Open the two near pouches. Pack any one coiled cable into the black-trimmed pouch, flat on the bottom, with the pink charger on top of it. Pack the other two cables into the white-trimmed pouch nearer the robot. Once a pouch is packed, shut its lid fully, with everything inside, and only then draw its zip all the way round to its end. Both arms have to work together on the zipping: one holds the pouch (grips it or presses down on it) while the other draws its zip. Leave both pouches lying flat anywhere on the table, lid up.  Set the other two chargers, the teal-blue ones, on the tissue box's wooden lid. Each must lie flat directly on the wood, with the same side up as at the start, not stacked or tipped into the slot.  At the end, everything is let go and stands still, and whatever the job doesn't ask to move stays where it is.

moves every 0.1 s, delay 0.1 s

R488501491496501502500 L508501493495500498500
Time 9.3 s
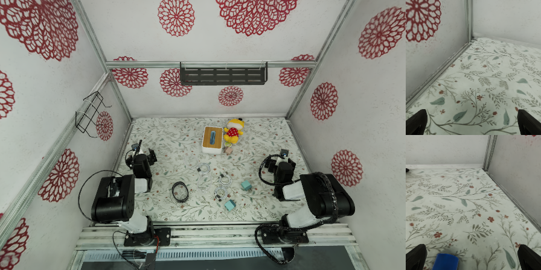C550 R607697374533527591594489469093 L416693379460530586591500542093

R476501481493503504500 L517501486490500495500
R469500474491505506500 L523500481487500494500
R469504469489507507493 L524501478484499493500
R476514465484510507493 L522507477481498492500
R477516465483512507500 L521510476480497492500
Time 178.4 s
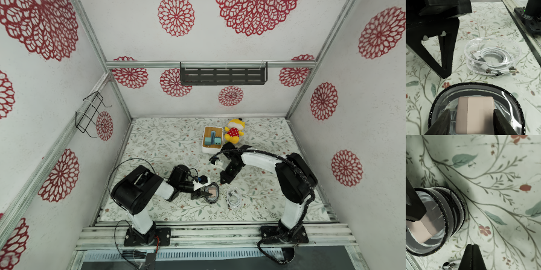C550 R527710343463591483557537573000 L512709332592539502502500400044

R501497501 L474553477480494520500
R502497501 L474553477480494520500
R502497501 L473553477480493521500
R501497501 L473553477480494521500
R501497500 L473553477480494521500
R501497500 L473553477480493521500
R501497501 L473554476480493521500
R502497501 L473554476480493521500
R502497501 L473553478480493521500
R501497501 L473553478480493521500
R501497500 L473553478480493521500
R501497500 L473553477480493521500
R501497501 L473553477480494521500
R502497501 L473553477480494521500
R502497501 L473553477480493521500
R501497501 L473554476480493521500
R501497500 L473554476480493521500
R501497500 L473553478480493521500
R501497501 L473553478480493521500
R501497501 L473553478480493521500
R501497501 L473553477480494521500
R501497501 L473553477480494521500
R495503502504496500500 L473554477480493521500
R488509503505492500500 L473554476480493521500
R485512503505491500500 L473554476480493521500
R484515502505491499500 L474553477480493521500
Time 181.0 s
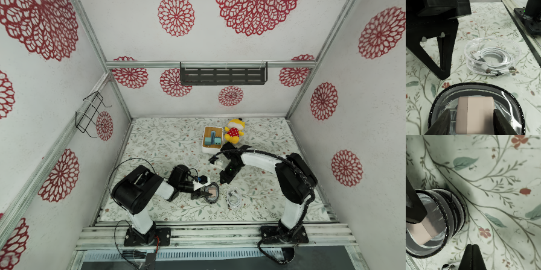C550 R525711343462591484554536576000 L512709332592539502502500400044

R486517497501493499500 L473553478480493521500
R489516492498494500500 L473553478480493521500
R491513489496493499500 L473553478480493521500
R492509487495491498500 L473553477480493521500
R492507490494489498500 L473553477480493521500
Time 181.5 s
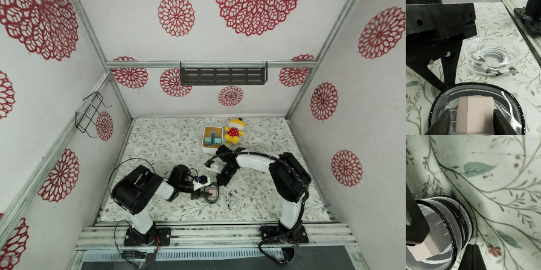C550 R521714341465591481550536579000 L512709332592539502502500400044

R492506492494488498500 L473553477480494521500
R493506494494488498500 L474553478480493521500
R493506494494487498500 L473553477480493521500
R492505494494486499500 L473554476480494521500
R492505494494486499500 L473554477480493521500
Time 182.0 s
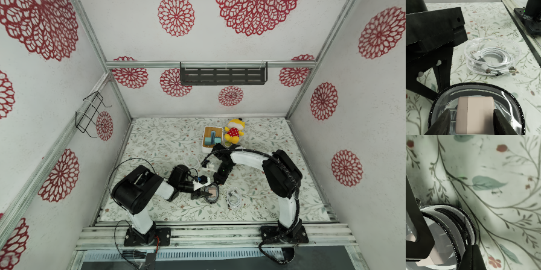C550 R518714344468591475541537583000 L512709332592539502502500400044

R493506492494486499500 L473553477480493521500
R493506492493487499500 L473554477480493521500
R491506492493487499500 L474553478480493521500
R490506491492488500500 L474553477480493521500
R490505489491489500500 L473553477480493521500
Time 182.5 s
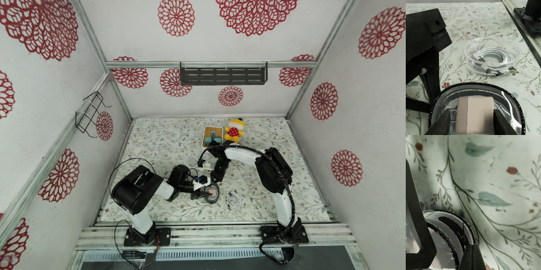C550 R515714345472591468531540586000 L512709332592539502502500400044

R490505488490490500500 L473553478480493521500
R490505488489491499500 L473553478480493521500
R490505487489491499500 L473553478480493521500
R490504486489491499500 L473554477480493521500
R491504484488491499500 L473554477480493521500
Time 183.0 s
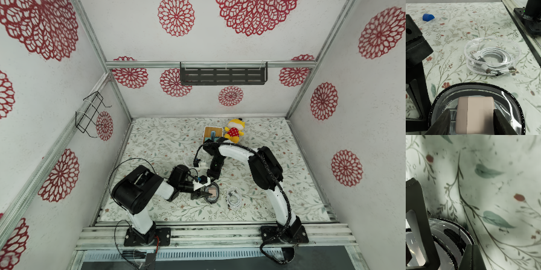C550 R510714346475589461523545586000 L512709332592539502502500400044

R491505483488492499500 L473553477480493521500
R492506482489492499500 L474553477480494521500
R491507483490493499500 L474553477480493521500
R490507484491495499500 L473553477480493521500
R490506483493496499500 L473554477480493521500
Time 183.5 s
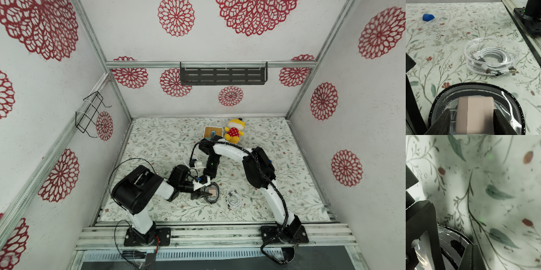C550 R505714346476586455517549585000 L512709332592539502502500400044

R492505481494497499500 L473553478480493521500
R495505484495498499500 L473553478480493521500
R496502485496499499500 L473553477480493521500
R497500485496499499500 L473553477480494521500
R500502488497499498500 L473553477480493521500
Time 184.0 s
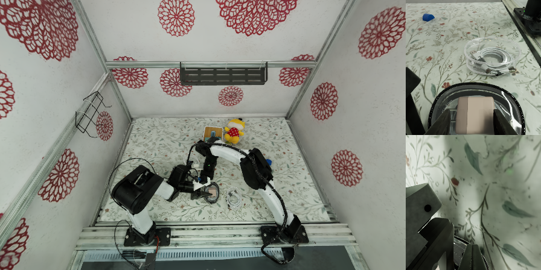C550 R503714342477585453515550585000 L512709332592539502502500400044

R503504491497499497500 L474553477480493521500
R503504493497499498500 L473554476480493521500
R504504493497500498500 L473553478480493521500
R503504493497500498500 L473553478480493521500
R503504493497500498500 L473553478480493521500
R503503494497499498500 L473553477480494521500
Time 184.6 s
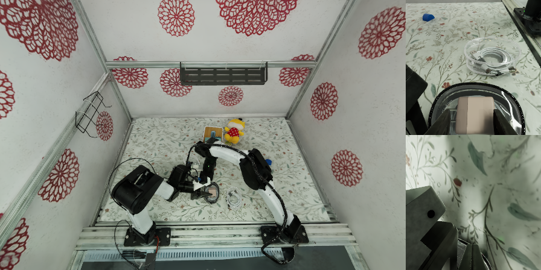C550 R503714342477585453515551585000 L512709332592539502502500400044

R503503494498499498500 L473553477480493521500
R503503494498499498500 L473554477480493521500
R503503494497499498500 L473554476480494521500
R503503494497499498500 L474553477480493521500
R503503494498499498500 L473553477480493521500
R503503494498499498500 L473553477480493521500
R503503494497499498500 L473553478480493521500
R503503494497499498500 L474553478480493521500
R503503494498499498500 L474553477480493521500
R503503494498499498500 L473553477480493521500
R503503494497499498500 L473553478480493521500
R503503494497499498500 L473553478480493521500
R503503494497499498500 L473553477480493521500
R503503494498499498500 L473554477480494521500
R503503494498499498500 L473553477480493521500
R503503494498499498500 L473553477480493521500
R503503494498499498500 L473554476480493521500
R503503494498499498500 L474553477480493521500
R503503494 L473553478480493521500
R503503495 L473553478480493521500
R502502496 L473553478480493521500
R503502496 L473553477480494521500
R499498501 L473553477480493521500
R496495507 L473554477480493521500
R501495513499501499500 L473554476480493521500
